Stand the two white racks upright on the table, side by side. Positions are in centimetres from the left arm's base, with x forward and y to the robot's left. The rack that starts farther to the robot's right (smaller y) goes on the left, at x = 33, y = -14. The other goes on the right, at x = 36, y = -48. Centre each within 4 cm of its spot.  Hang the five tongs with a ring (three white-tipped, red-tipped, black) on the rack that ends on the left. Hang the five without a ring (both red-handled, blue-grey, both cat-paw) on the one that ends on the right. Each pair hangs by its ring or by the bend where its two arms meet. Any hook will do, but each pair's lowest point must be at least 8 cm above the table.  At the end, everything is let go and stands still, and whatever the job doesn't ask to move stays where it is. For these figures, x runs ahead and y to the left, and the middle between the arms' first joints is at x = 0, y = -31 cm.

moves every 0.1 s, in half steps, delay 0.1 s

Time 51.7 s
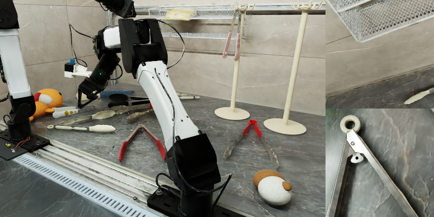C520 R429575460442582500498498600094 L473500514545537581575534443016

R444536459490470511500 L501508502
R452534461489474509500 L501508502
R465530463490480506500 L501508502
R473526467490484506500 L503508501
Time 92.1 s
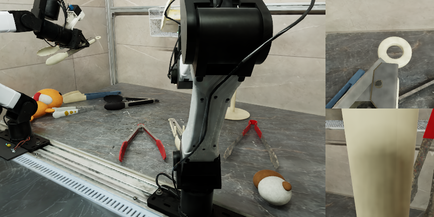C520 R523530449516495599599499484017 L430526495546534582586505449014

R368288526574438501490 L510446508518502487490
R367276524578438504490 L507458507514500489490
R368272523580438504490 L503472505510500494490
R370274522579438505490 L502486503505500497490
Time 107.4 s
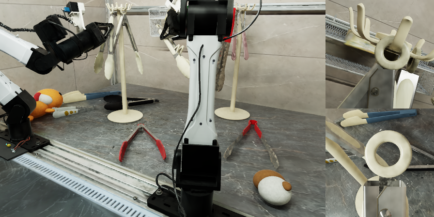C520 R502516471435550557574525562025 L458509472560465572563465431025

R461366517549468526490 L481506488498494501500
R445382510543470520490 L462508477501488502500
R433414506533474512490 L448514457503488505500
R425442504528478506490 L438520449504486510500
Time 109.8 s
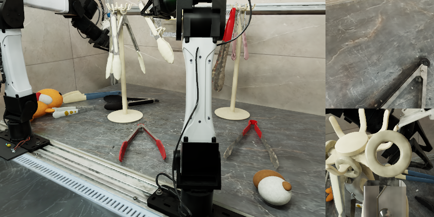C520 R486500475419530551557518580025 L454540526559572537561490421065

L576600479461556540510
L568598477468550539507
L558596476477544538510
L552596477483540537507
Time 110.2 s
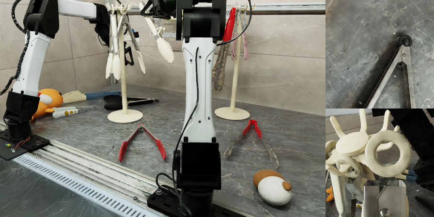C520 R486500475419530551557518580025 L468555527552585509541484410078

L541594479488534533506
L533592484494530532500
L520582487498522527500
L516574492502518522500
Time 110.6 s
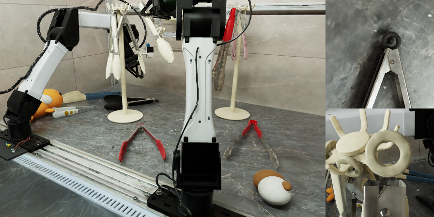C520 R486500475419530550557518580025 L477569526543590497528484405084

L509564495502514518500
L506556499501510513500
L502548499502508511500
L497540495501506509500
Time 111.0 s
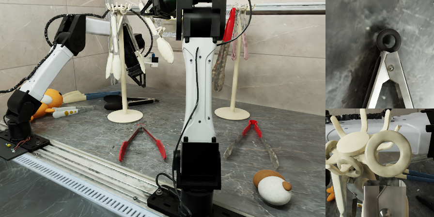C520 R486500475419530550557518580025 L479576525539592495525484404084

L493532493499504510500
L492528491499504510500
L494518494501504509500
L493518493501504509500
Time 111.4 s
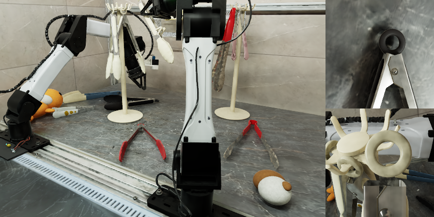C520 R486500475419530550557518580025 L479578525539592495524485404084

L492518491499504510500
L492518491499504510500
L494516490498504508500
L493514493497502507500
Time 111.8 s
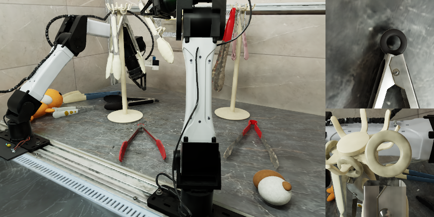C520 R486500475419530550557518580025 L479578525537593496523486404084

L492512495
L493510497
L496506498
hold
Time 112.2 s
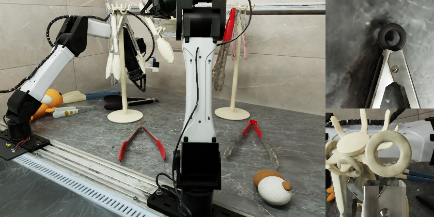C520 R486500475419530550557518580025 L479580524535594494523486404084

hold
hold
R492500503502502499490 L505504492
R483500503 L508510486
R477506505 L511524484
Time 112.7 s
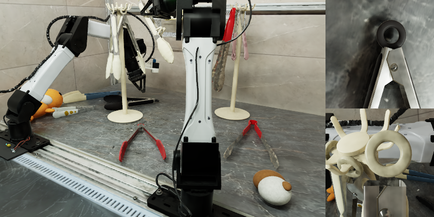C520 R485500475419530550557518580025 L478583523533594492523484404084

R471510506 L517524489
R475514509 L520518497507498493500
R480514510 L518512506509496492500
R486508508 L516506511511496491500
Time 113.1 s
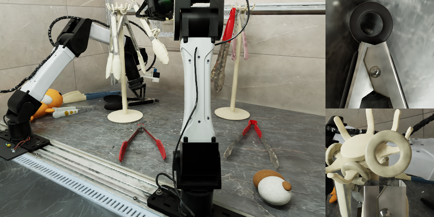C520 R481501475418530549556519581025 L478592519531594489522481404084

R491508505 L517500513511496491500
R493510504 L515502509509496492500
R494510501 L513508506507496493500
R493506500 L509512504505496497500
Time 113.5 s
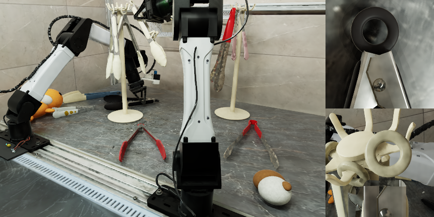C520 R480504476418531549556520581025 L479593520534594492522484404084

R494504499 L508516502
R495500496505502497490 L507516500
R497498495 L503514498
R497494495506502499490 L502514496
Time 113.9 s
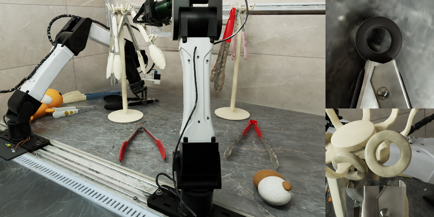C520 R479506476418531549556520581025 L480593520535593494521486403084

R497494495506502499490 L501514494
R497492495506504499490 L500514496
R499490494506504499490 L500514496
R499488494506504499490 L499510494498498501460
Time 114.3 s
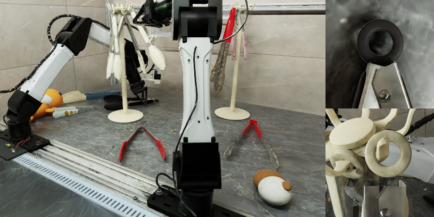C520 R479507477418531549556520581025 L480593521535593495522486403084

R499488494505504497490 L499508494498498501460
R499486494 L498506489497498502460
R499490494 L498504489497500502460
R501496497 L496504490497500502463
